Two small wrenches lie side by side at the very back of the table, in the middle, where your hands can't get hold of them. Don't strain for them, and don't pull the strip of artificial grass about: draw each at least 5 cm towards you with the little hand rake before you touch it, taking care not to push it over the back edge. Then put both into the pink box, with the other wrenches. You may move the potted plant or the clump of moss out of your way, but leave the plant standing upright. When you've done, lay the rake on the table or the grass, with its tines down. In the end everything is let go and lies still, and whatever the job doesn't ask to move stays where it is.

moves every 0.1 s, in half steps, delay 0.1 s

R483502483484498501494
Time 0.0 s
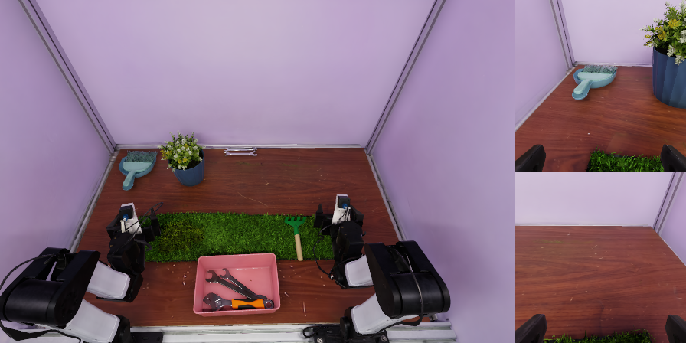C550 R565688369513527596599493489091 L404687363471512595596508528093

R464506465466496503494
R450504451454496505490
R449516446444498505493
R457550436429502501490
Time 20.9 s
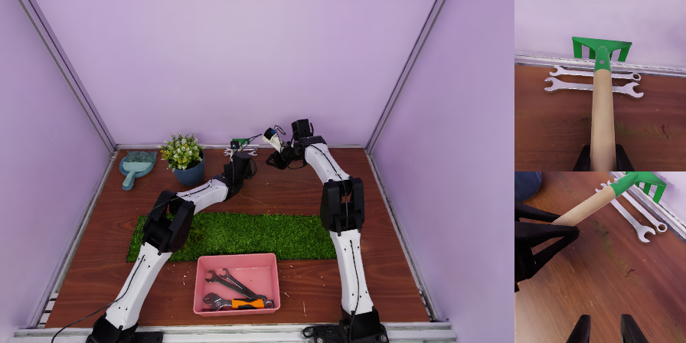C550 R513692425443574536558505582023 L485705431502547588599489504016

R491518508506494489500 L500496502
R493512507505496493500 L504492501
R495508505 L504492501
R494506501 L504496499
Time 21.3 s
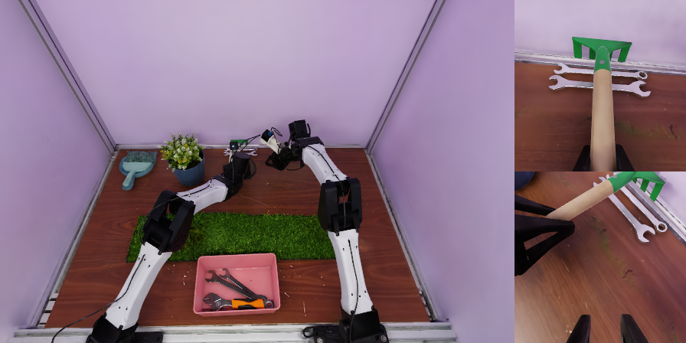C550 R513694426445575537557501582023 L484705432501547588599490504016

R492506501 L504496499
R492506501 L504496499
R494506501 L504496499
R493504497 L504496499
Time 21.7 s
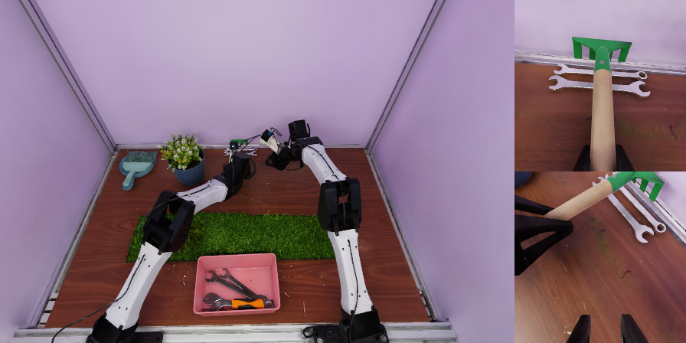C550 R513694426446575537556500583023 L484705432501547588599490504016

R497502496 L504496499
L504496499
L502496500
L502496500
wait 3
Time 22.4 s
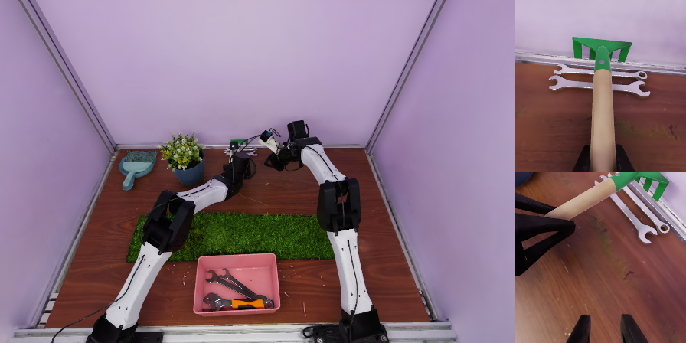C550 R512695426446575537556500583023 L484705432501546589599490504016

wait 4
L498508502
L497516505
L497522507
L497526505
L496534503
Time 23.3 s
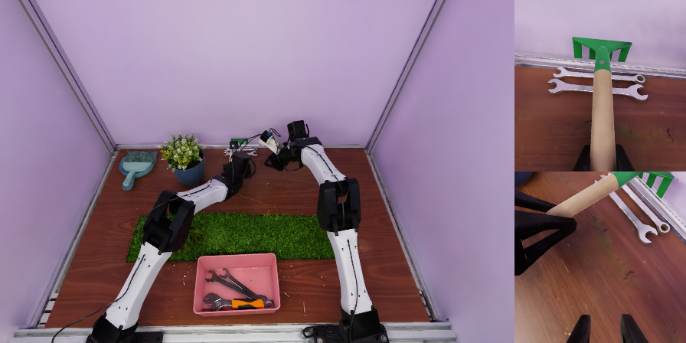C550 R512695426446575537556500583023 L485704432502545589599489504016

L496540501
L496544501
L494548501
L494548499
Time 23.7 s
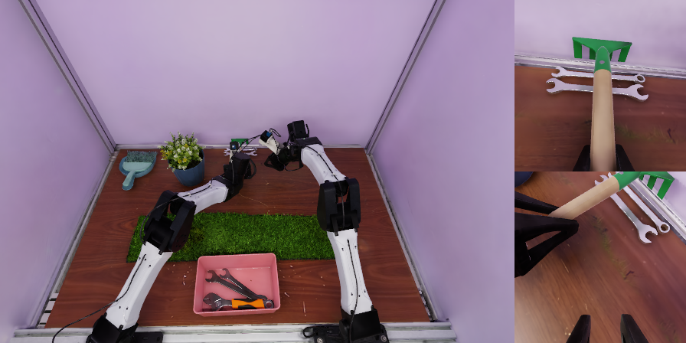C550 R512695426446575537556500583023 L485706432502544590599488504016

L494542499
L494536499
L494534499
L493534497
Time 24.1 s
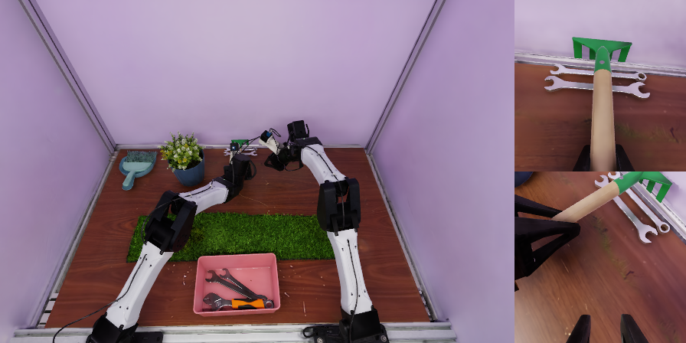C550 R512695426446575537556500583023 L485707433502544590599488504016

L493534497
L493532497
L493526497
L494514499
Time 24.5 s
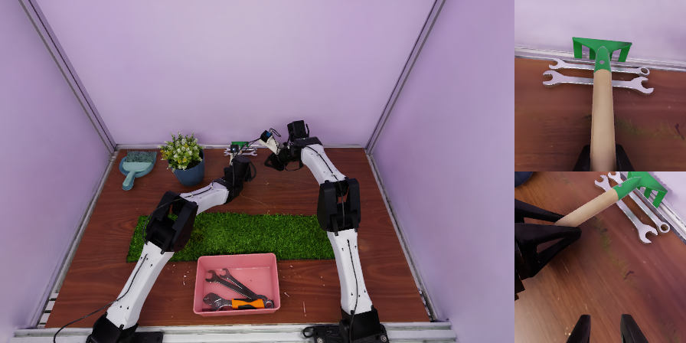C550 R512695426445575537556500583023 L485710432502546589599489504016

L496506499
hold
hold
hold
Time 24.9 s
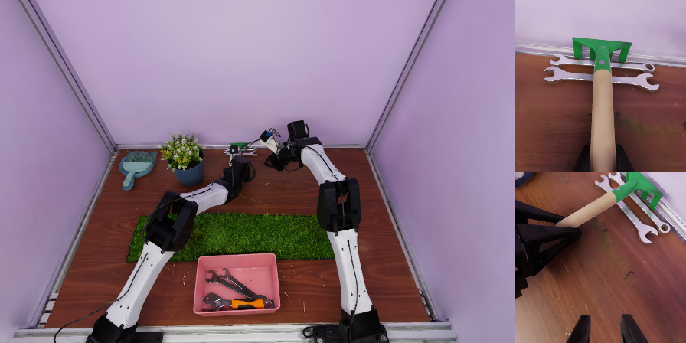C550 R512695426445575536556500583023 L484711432501546589599489504016

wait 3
L515498492500504500490
L528500483
L528498473498506500490
L519496465496504499490
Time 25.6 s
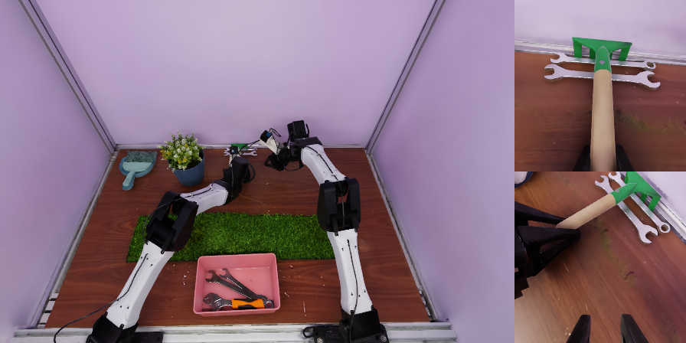C550 R512695426445575536556500583023 L484712432502546589599489504016

L516492449492504499490
L516486437488504500490
L515480431486502500490
L515476429488502498490
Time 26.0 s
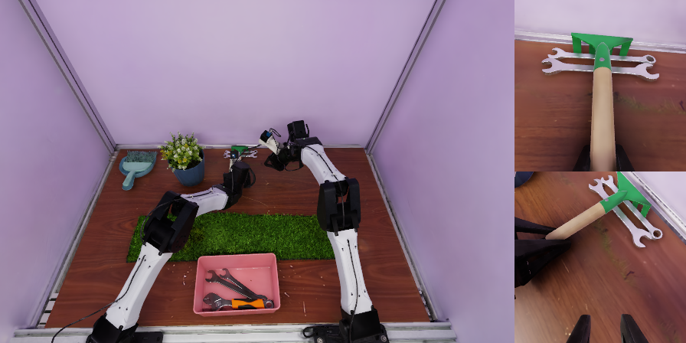C550 R512695426445575536556500583023 L485713425503548588600490502016

L511476429488500498490
L508474428489498498490
L507472430489498498490
L505472430491498497490
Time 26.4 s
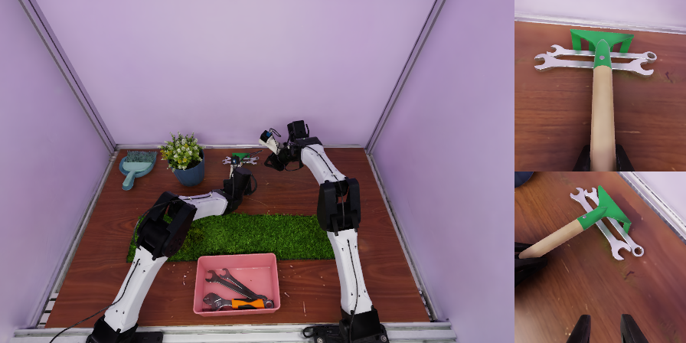C550 R512695426445575536556500583023 L486713414504553585600491501016

L505470430491498497490
L503470433491496497490
L482466438489508498490
L459464446488520500490
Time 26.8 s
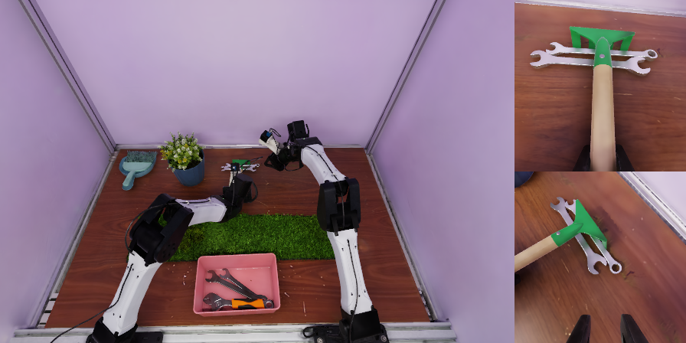C550 R512695426445575536556500583023 L486712405505556583600491501016

L447462448488532500490
L449462458489538498490
L471466474495532497490
L484466476497534496490
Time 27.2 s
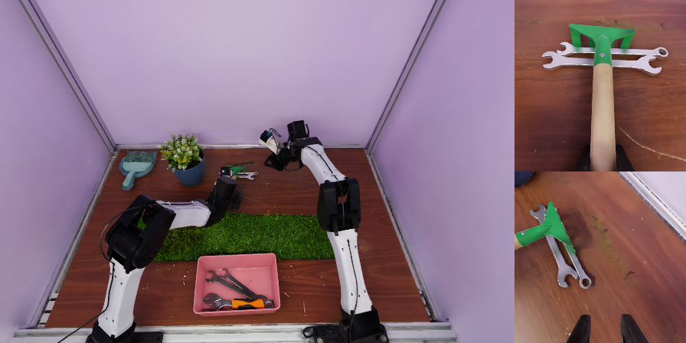C550 R512695426445575536556500583023 L474710397516563576599491487016

L492468477498534498490
L488468474498534498490
L493468479500526498490
L495470483500524498490
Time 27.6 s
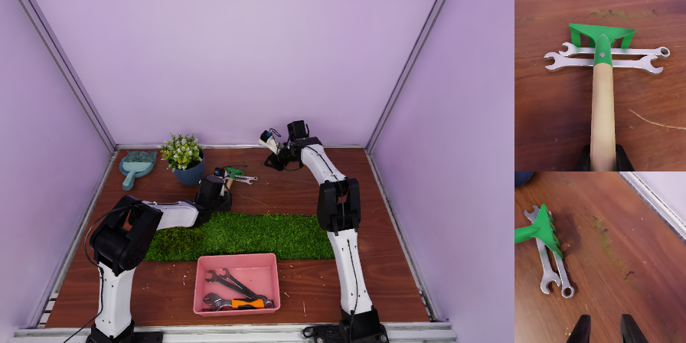C550 R512695426445575536556500583023 L471709394524564573597491476016

L498470486502522498490
L494470487501520496490
L492470487501518496490
L492472487501518496490
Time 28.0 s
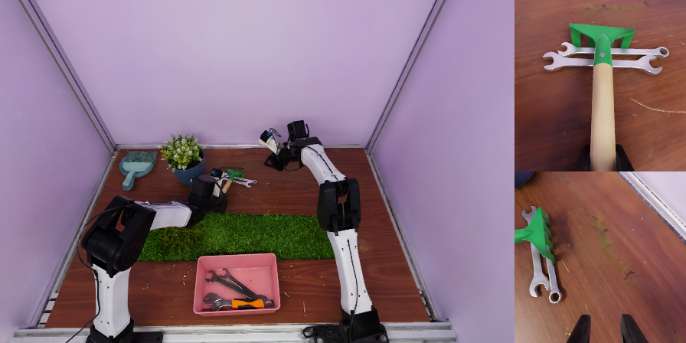C550 R512695426445575536556500583023 L469709393531565570594490467016

L492472487502518498490
L496472488502516498490
L500472490502512498490
L505472493501508496490
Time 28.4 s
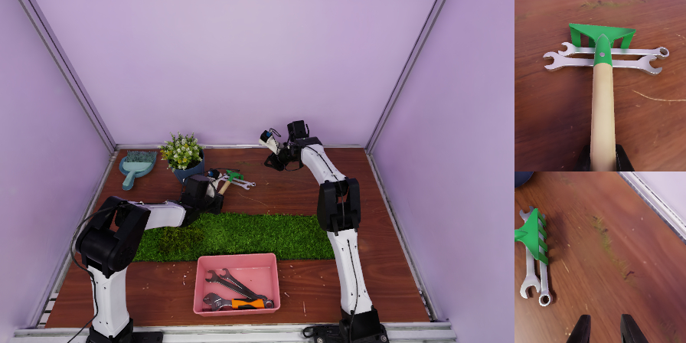C550 R512695426445575536556500583023 L467709392535565568592491462016

L507472493501506496490
L505472493
L503472495
L504474497
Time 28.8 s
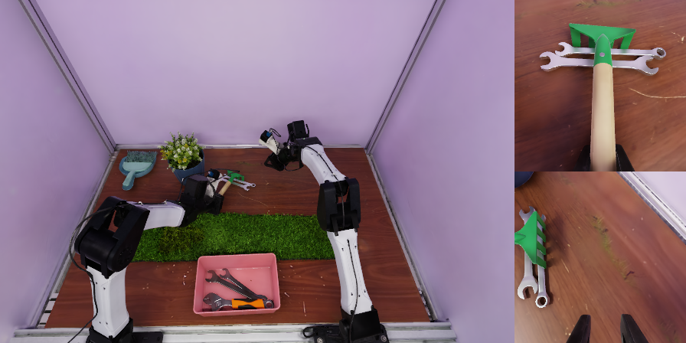C550 R512695426445575536556500583023 L468707391537565567591489460016

L502480500
L500490502
hold
hold
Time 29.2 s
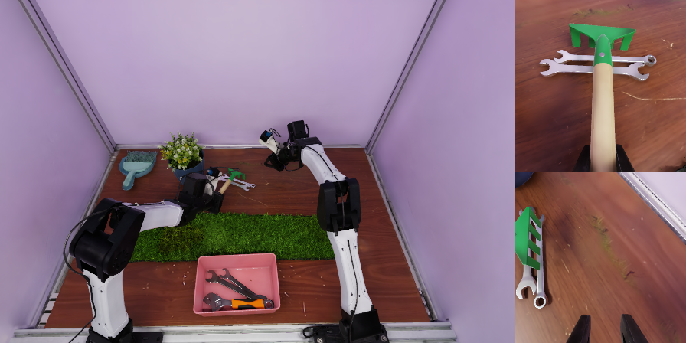C550 R512695426445575536556500583023 L468706391538564567591489460016

hold
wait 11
L501470504
L501440504
L500426502500500502490
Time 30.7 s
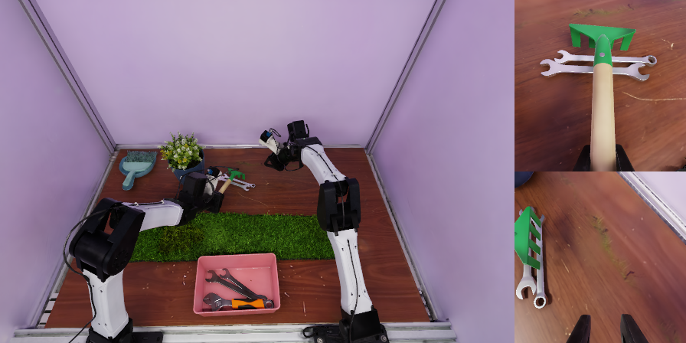C550 R512695426445575536556500583023 L468704391537565567591489460016

L494408491
L488410478502500502490
L485440472
L472466454
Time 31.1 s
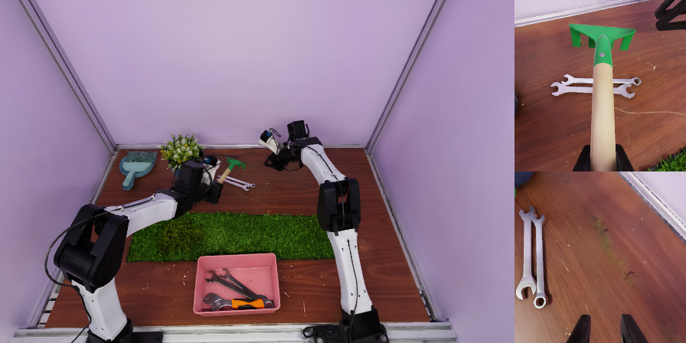C550 R512695426445575536556500583023 L468687391539560570591489459016

L461486435495498505490
L451496421495498505490
L447500411495498505490
L448498415496498503490
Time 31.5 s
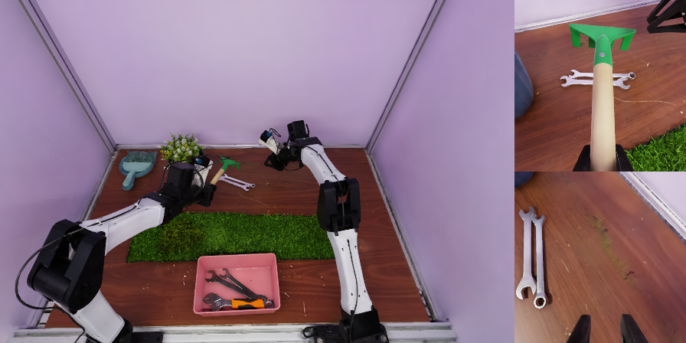C550 R512695426445575536556500583023 L462682382538560570591490460016

L447502413498500502490
L463508435
L459512438496500503490
L455514436496500503490
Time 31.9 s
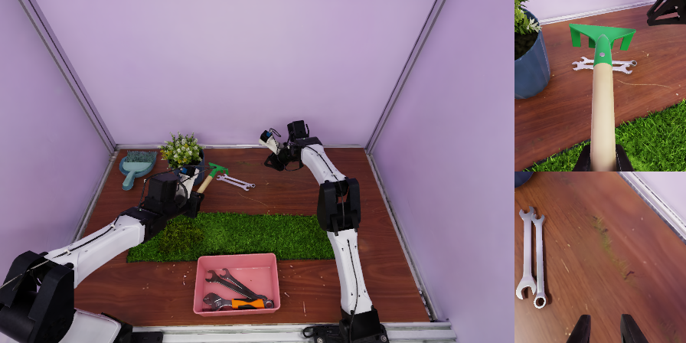C550 R512695426445575536556500583023 L455679373536558573592491462016

L445518422494498501490
L435516425494496501490
L433516434496494501490
L433526440494494501490
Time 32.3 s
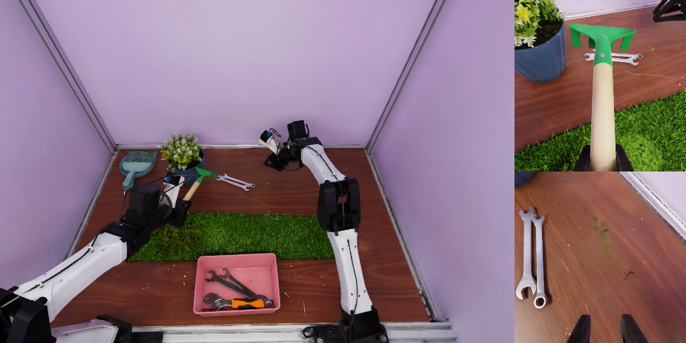C550 R512695426445575536556500583023 L442676363532556577594491468016

R483506493500496498500 L430536446492494501490
R465510485500494498500 L430540455490494502490
R450516478500492498500 L425540460492492499490
R454514481500492498500 L456538467492498499490
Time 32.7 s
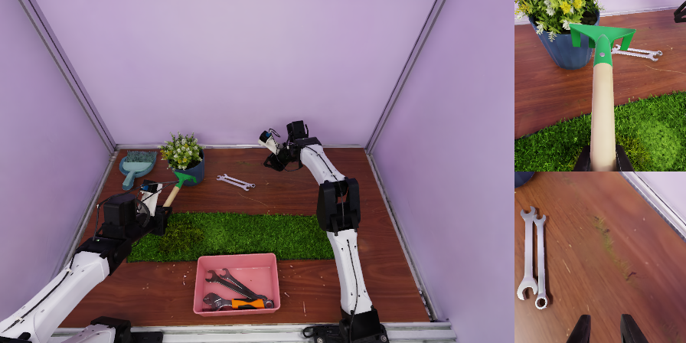C550 R510696424445576535554501584023 L429677359525555579597492476016

R455506483502492498500 L458538468492498499490
R456496489504492499500 L453538471492498499490
R453502487504492497500 L432542470493492497490
R462502488504494497500 L449538474493494497490
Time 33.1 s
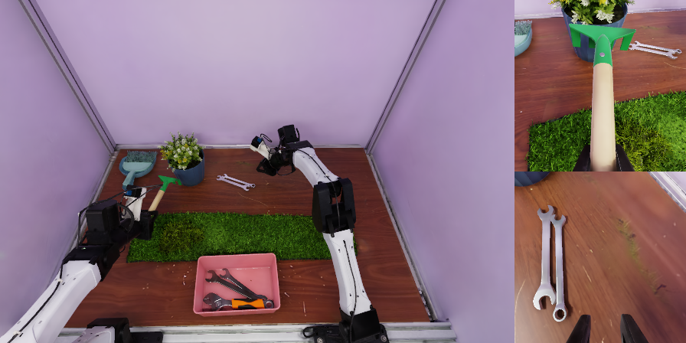C550 R503698421444576531550502586023 L418679356518555581598492484016

R457508485504494497500 L457540475493498497490
R455512485502494498500 L456540479495498497490
R452512481501492496500 L440546477495494497490
R462504490504494497500 L461540482
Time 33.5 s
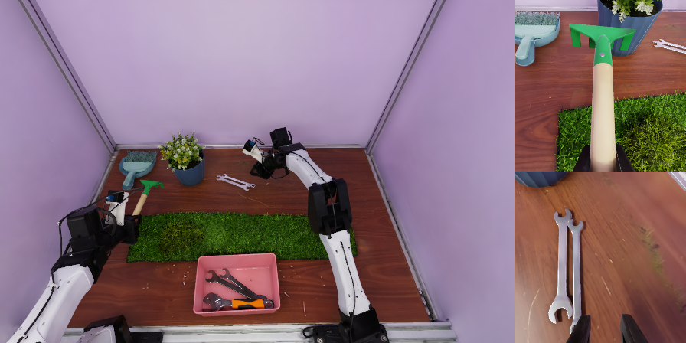C550 R495700417442577528545502589023 L404683353510556582599491494016

R460508488504494497500 L466544489497500496490
R458514489504494497500 L461548494499498496490
R451518486501494496500 L444558493501494496490
R444524481501492496500 L441566496502492498490
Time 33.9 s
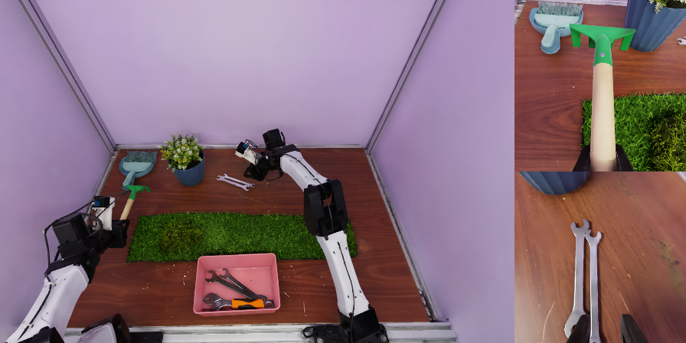C550 R490699415441576527542501591023 L396688352505557582600491500016

R442530479499492496500 L447564500504494497490
R444534483499492496500 L450564506506494499490
R462534492 L471542507508498499490
R480530501 L481546507508500501490
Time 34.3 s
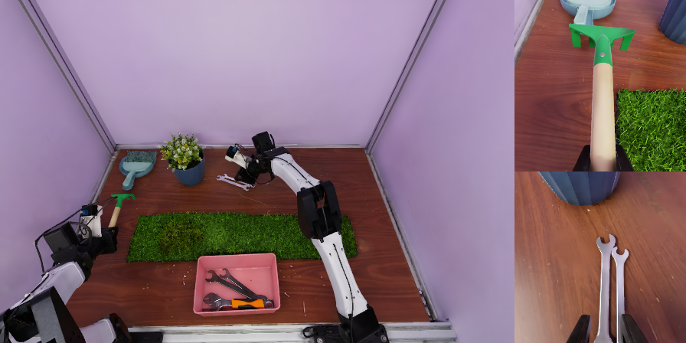C550 R481700411440577523537500593023 L385698352499559581599489509016

R495526505 L489546508510502500490
R500522510 L488558504508502499490
R500522510 L496546499
R499522508 L504532499508504501490
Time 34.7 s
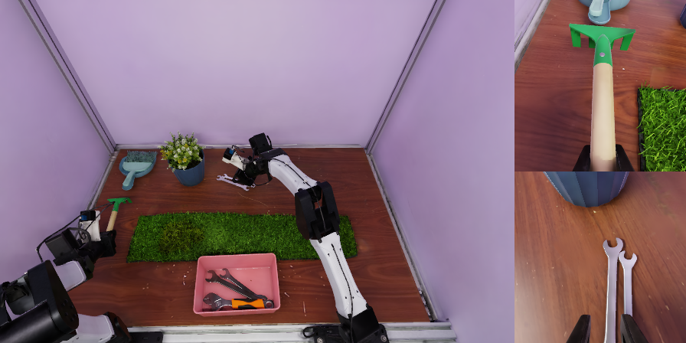C550 R480701411440577523536500593023 L381706353497558582599489512016

R499520506 L511526502509506503490
R500514502 L516534497506506499490
R498506502 L519536495502506498490
L519530493504506497490
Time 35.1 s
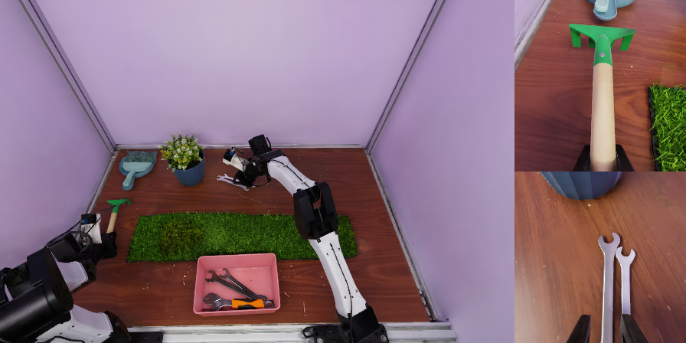C550 R481704412442578523538500593023 L380709354495555583599491512016

R496496501 L517526495504506497490
R496496501 L519528493502506498490
R498498498 L519530491501506496490
L521526491501506496490
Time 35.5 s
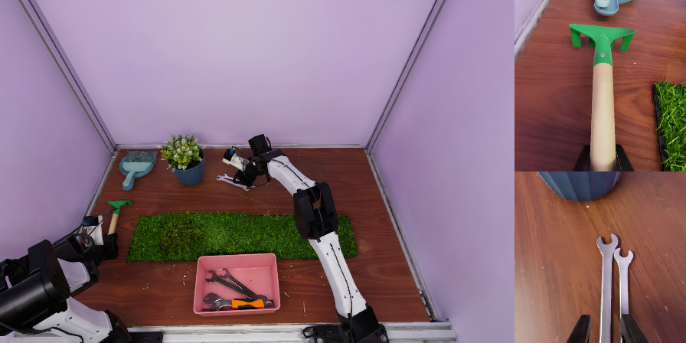C550 R481703412441577524538500593023 L380711354495554584599492511016

R499502496 L521522491499506496490
R499504496 L520516489499506496490
R499502496 L520514489499506494490
R500504498 L522516488499506494490
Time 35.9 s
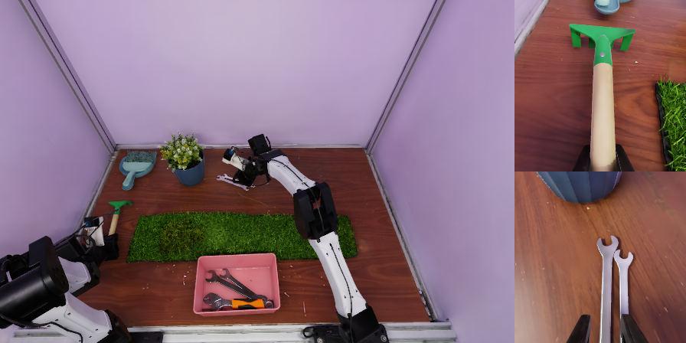C550 R480703412441577524538500593023 L380712355495553585599492511016

R502504498 L522516486497506494490
R502504498 L518516489497506494490
L513510494
L508506497
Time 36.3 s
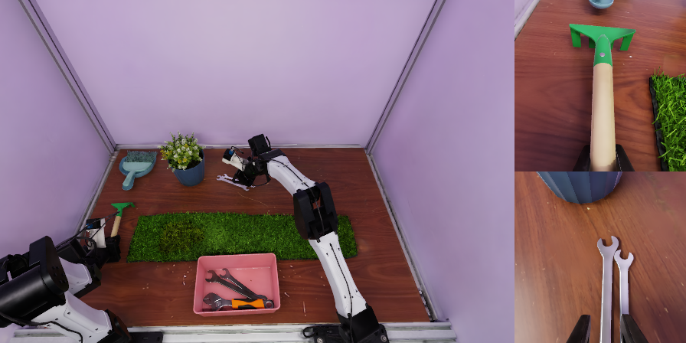C550 R480703412441577524538500593023 L382713353498554584599490509016

L504504497
hold
hold
hold
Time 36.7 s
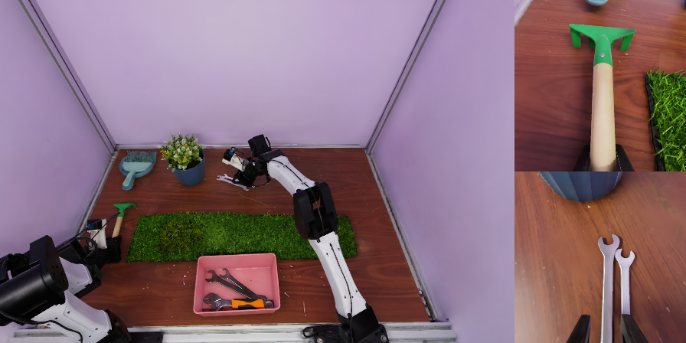C550 R480704412442578524538500593023 L382714353499553584599490508016

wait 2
R490518502500502500500 L500504498500498500532
R480538503500504500500 L500506498500498500532
R480544503 L500506500500498500525
R486548500
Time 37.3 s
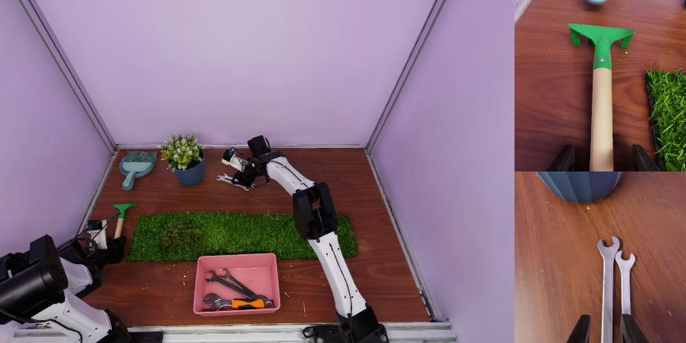C550 R478708411441577524538500593023 L382714353499553585599490508046

R494540503 L500476498
R501526506 L499456494
R502516510 L499442494
R501514508 L499458494
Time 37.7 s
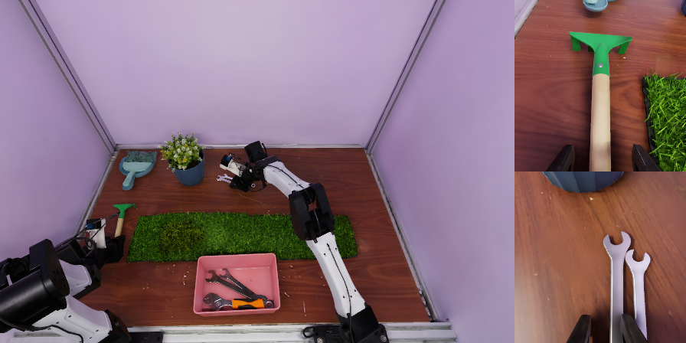C550 R477711411441577524538500592023 L382708353497551586599492508046

R505514503 L501474494493500495500
R505514503 L501482494491500493500
R505514503 L499472496493500495500
R504514501 L498466500
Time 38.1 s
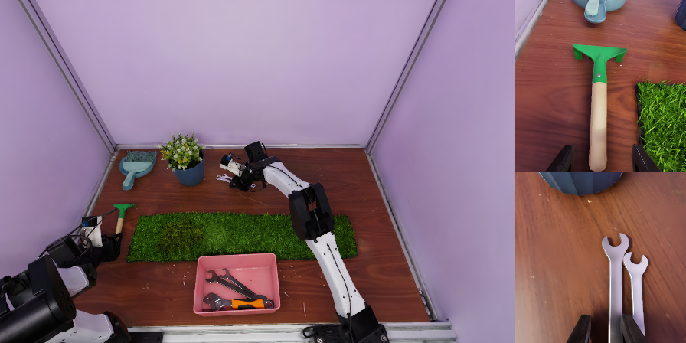C550 R477711412441577525538500592023 L382705352498553585599490508046

R504514501 L500470500
R504514501 L500474500
R504514501 L498474500
R504514499 L496470503
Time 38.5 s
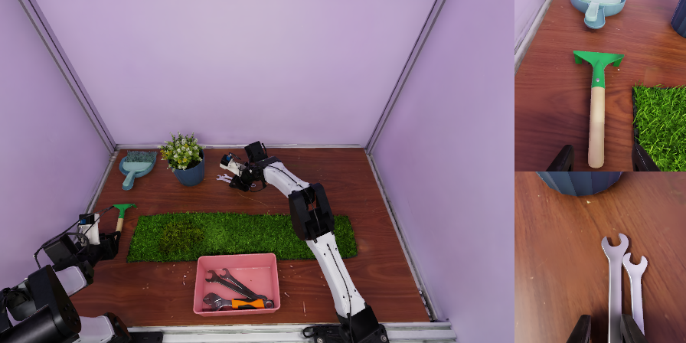C550 R477711412441576525539499592023 L383702351499554584599489509046

R506514499 L496472503
R506514497 L499478504
R506514497 L499482504
R506514497 L497482505
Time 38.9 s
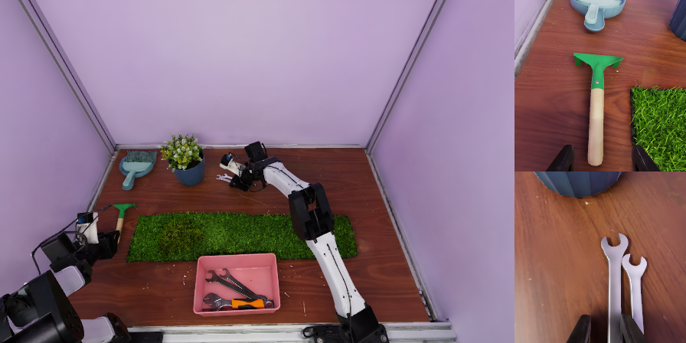C550 R477711412441576526539499592023 L383701351499554584599489509046

R505512495 L495482507
R505512495 L495480507
R505512495 L495482507
R503512493 L498490502
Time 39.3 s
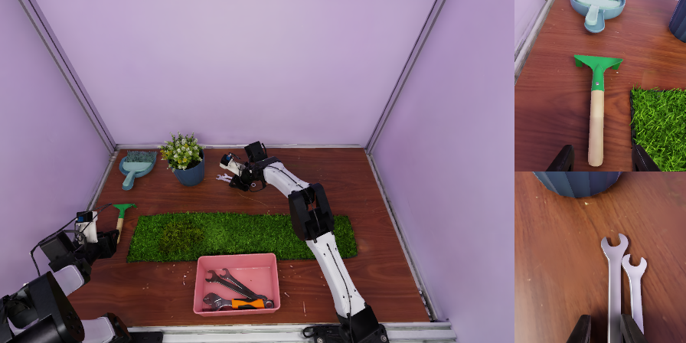C550 R477711413441576526539499592023 L382698352499554584599489508046

R505512495
R503510495
R503510495
R503510495
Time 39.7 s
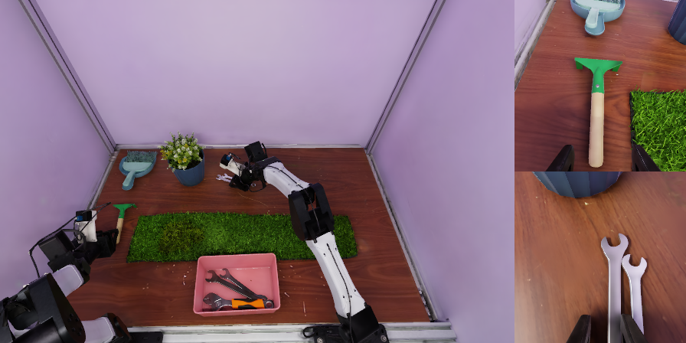C550 R477711413441576526539499592023 L382699351499554584599489508046

R503510495
R503510495
R500508488
R497508480
R497498482
R499486482495502497500
R499486484493500495512
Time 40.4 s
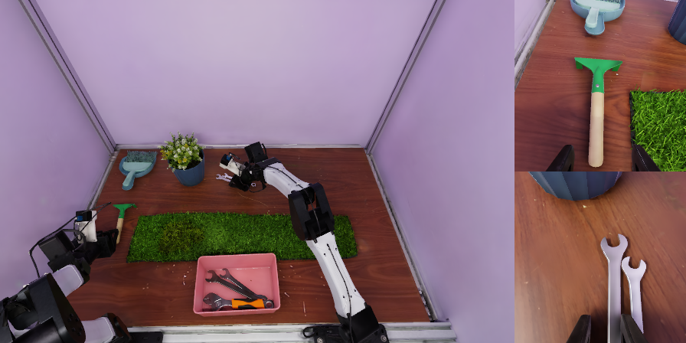C550 R476711413440575527539498592025 L382699351499554584599489508046

R500484486493500495512
R500486488495500497507
R503490493
R501496496
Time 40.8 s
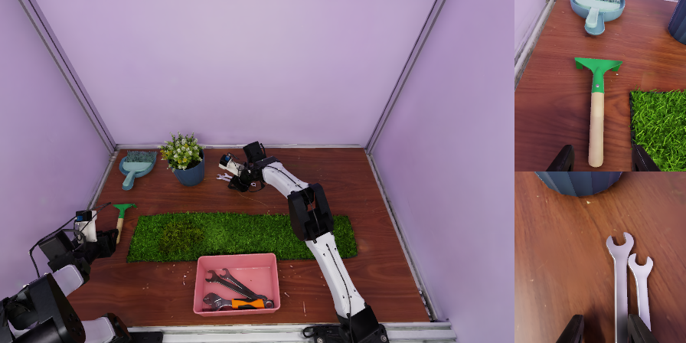C550 R476711412442577526539499592034 L382699351499554584599489508046

R501502496
R501504496
R501510496
R501516494
R501514494
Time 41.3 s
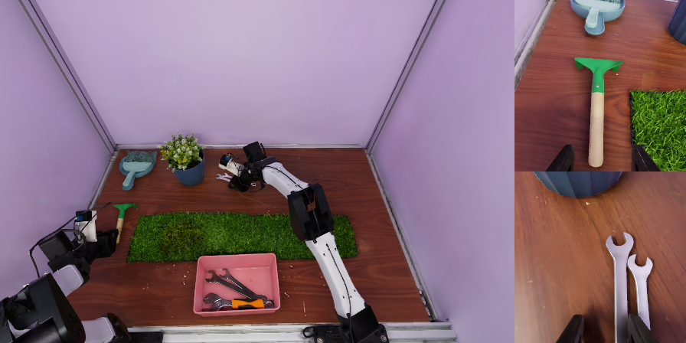C550 R476711412442577527539498592034 L382699351499554584599489508046

R503514491
R504514489
R504514489493500497500
R504514489493500497500
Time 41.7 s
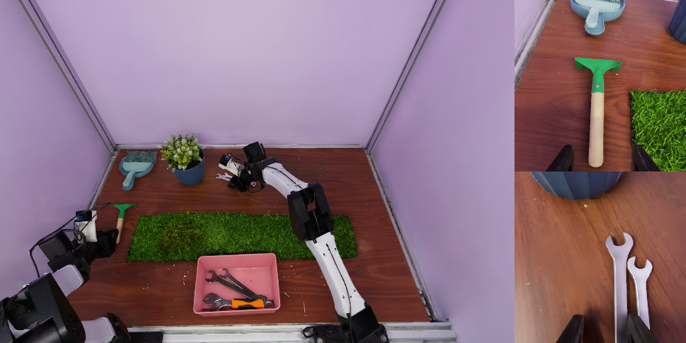C550 R476711413441576527539498592034 L382698351499554584599489508046

R504514489493500497500
R502512489
R502512489
R502512488496500499487
R501510484496500499487
R501510484494500499492
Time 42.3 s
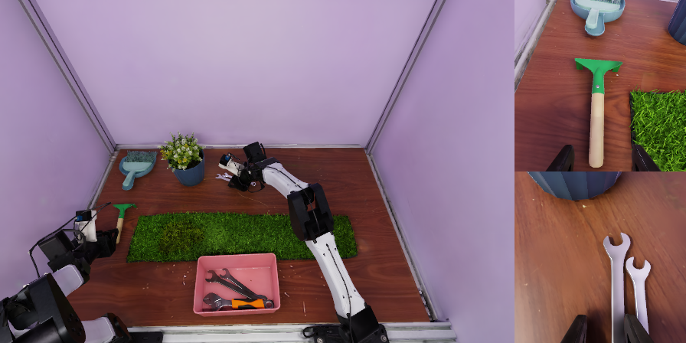C550 R476711414441575529540496592022 L382698352499554584599489508046

R500508478491498497500
R500488478489498498500
R500468478489498498500
R500470478491498497500
